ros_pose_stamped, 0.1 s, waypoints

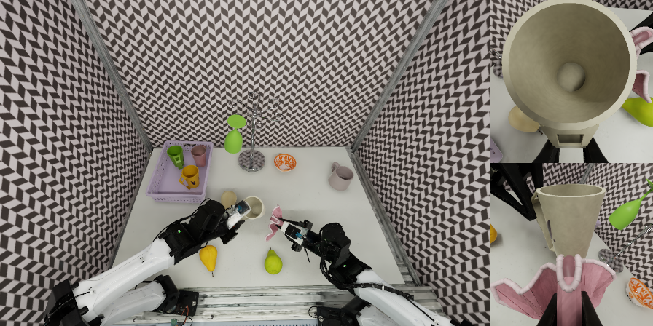R 241 -62 186, 54 80 -24, 79 -39 47, 18. L 240 84 191, 57 -56 -60, -77 -62 -16, 23. Camera -69 44 879, 63 5 -77, 9 -100 1
right_pose: {position: {x: 0.2414, y: -0.0617, z: 0.1864}, orientation: {x: -0.583, y: -0.531, z: -0.598, w: 0.145}}
right_gripper: {position: 0.0176}
left_pose: {position: {x: 0.2402, y: 0.0841, z: 0.1912}, orientation: {x: 0.789, y: -0.418, z: 0.431, w: 0.127}}
left_gripper: {position: 0.0229}

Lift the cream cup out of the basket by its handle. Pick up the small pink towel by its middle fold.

right_pose: {position: {x: 0.2427, y: -0.0657, z: 0.1778}, orientation: {x: -0.590, y: -0.532, z: -0.591, w: 0.137}}
right_gripper: {position: 0.0000}
left_pose: {position: {x: 0.2413, y: 0.0869, z: 0.1901}, orientation: {x: 0.792, y: -0.410, z: 0.434, w: 0.124}}
left_gripper: {position: 0.0000}
